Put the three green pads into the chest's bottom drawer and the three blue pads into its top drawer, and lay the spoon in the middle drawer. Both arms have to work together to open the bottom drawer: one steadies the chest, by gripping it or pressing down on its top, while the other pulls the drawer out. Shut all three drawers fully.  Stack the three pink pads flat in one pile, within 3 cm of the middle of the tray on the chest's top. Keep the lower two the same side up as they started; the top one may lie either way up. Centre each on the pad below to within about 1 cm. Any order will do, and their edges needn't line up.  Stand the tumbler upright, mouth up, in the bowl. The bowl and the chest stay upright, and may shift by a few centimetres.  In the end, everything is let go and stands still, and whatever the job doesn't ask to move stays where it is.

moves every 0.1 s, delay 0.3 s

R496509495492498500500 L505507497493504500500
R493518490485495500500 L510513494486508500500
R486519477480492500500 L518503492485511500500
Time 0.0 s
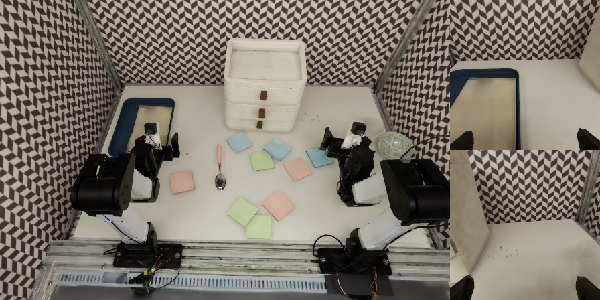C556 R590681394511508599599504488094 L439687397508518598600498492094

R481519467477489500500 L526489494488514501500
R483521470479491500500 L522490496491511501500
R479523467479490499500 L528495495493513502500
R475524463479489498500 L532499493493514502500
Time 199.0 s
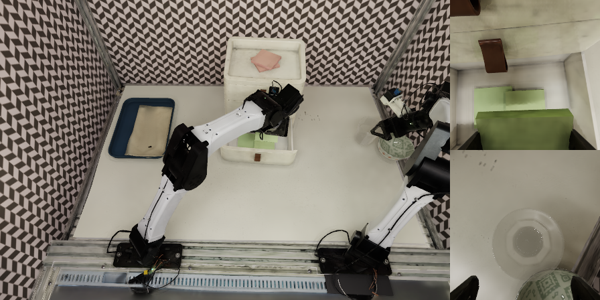C556 R628686400473583549589502546085 L530682399508583555599502483076

L499503498
L499503498
L499502498
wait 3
R500507506501500499509 L501515502496500500490
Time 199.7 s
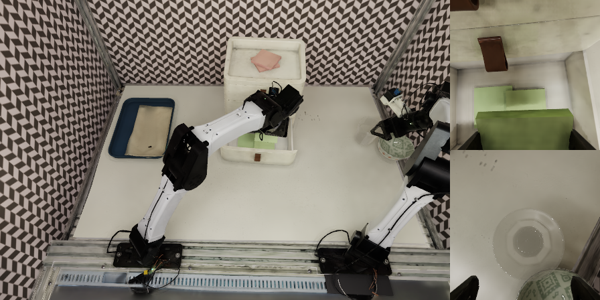C556 R627686400473583549589502546085 L529683399507584554599502483076

R499515512501501499509 L503529505493500500490
R499516513501501499505 L503531505493500500490
R497525513 L504534504494500500490
R492533512 L507526502496501498490
R491534510497500501500 L508519502498501496490
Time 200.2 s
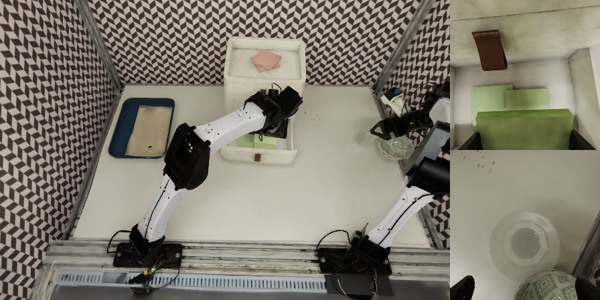C556 R629686402475582551589499546093 L529690400504586550599504484076

R491533509496501501500 L507521501498501497490
R494528508497501500500 L506522501497501498490
R495525506497501500500 L506518501498500498490
R494526505496501500500 L505512501
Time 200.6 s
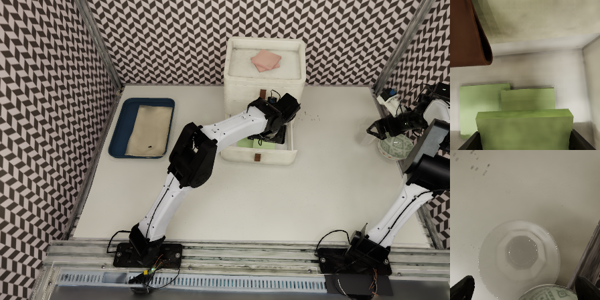C556 R627690405474582552589499546093 L529696400504588548599504483076

R494526504496501501500 L504506500
R494527504496501501500 L503502500
R494527503496501501500 L503502500
R493526502496501501500 L503502500
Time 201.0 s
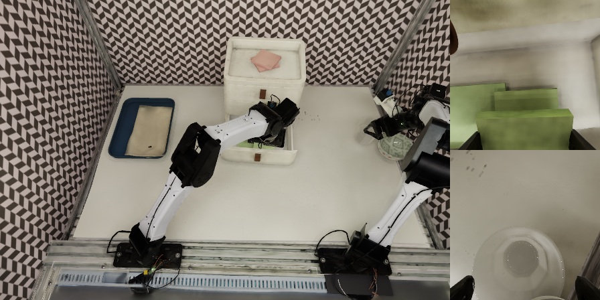C556 R627693407474581552589498546093 L529701400504588547598505483076

R492526502496501501500 L503500500
R492525501495501501500 L503500500
R494523500495501500500
R495520499495501500500
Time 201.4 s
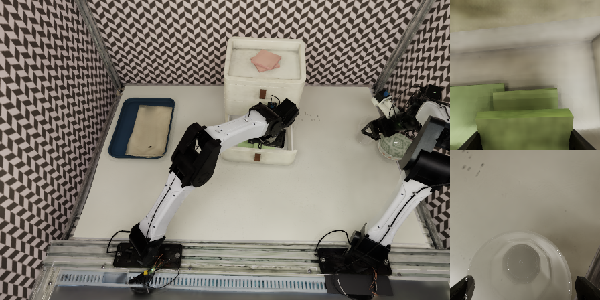C556 R626696408474581552589499546093 L530702400504588547598504483076

R496518498496501500500
R496517498496501501500
R496517498496501501500
R496516498496501501500
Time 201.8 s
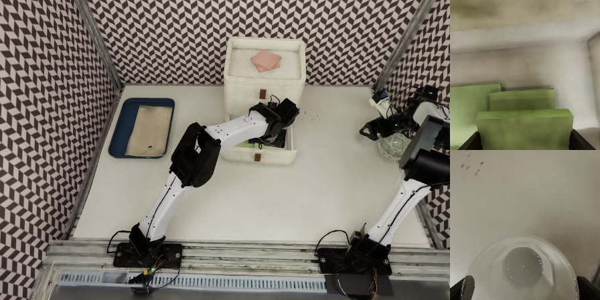C556 R625697409474582551589499546093 L530702400506589546598503483076

R497511498
R499505499
hold
hold
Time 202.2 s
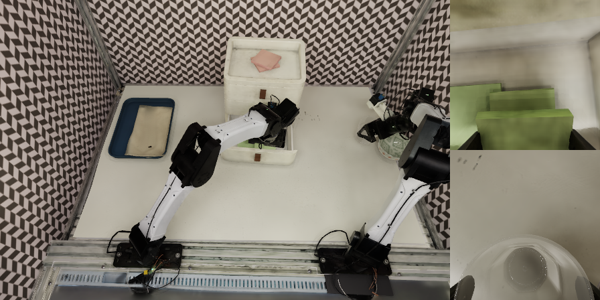C556 R624701409474583549589501546093 L530702400506589546599502483076

hold
hold
R500499500500500500460 L500500500500500500514
R500499500500500500460 L500500501500500500510
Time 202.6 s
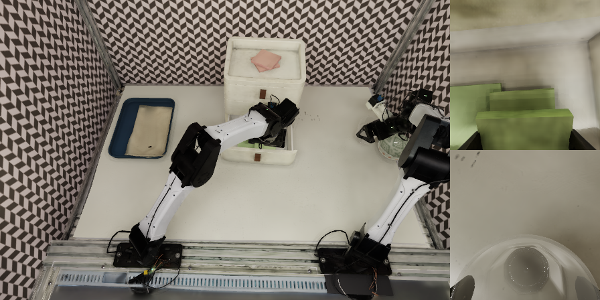C556 R624702409474583549589501545093 L530702400506589546599502483076

R500499500500500500460 L500500501500500500509
R500499500500500500460
R500499500500500500460
hold
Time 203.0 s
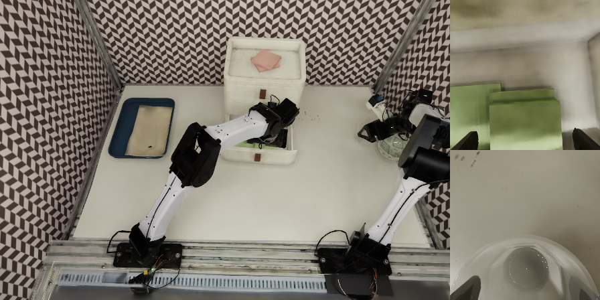C556 R624702409474583549589501545082 L530702400506589546599502483086

R500490500500502500490 L497487498500500502500
R500480500500503501490 L493474496501500503500
R502473504502509502490 L495460500505500501500
R503466509505514502490 L496452503509499500500
R504466511507513500490 L497455503509499499500
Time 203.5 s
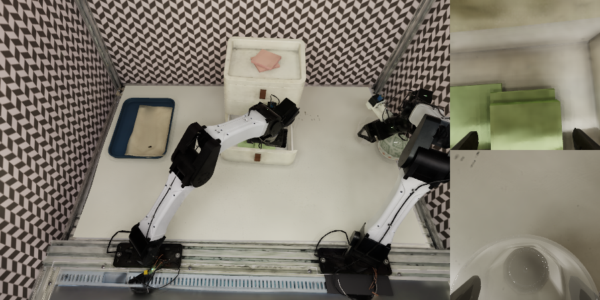C556 R624702408474584548590502544082 L530700400506589546599502483086

R503462513508514499490 L498445498516498496500
R501463512508515499490 L498436493522497494500
R501464510508517500490 L495436481527496493500
R502464509508518500490 L498438472529496491500
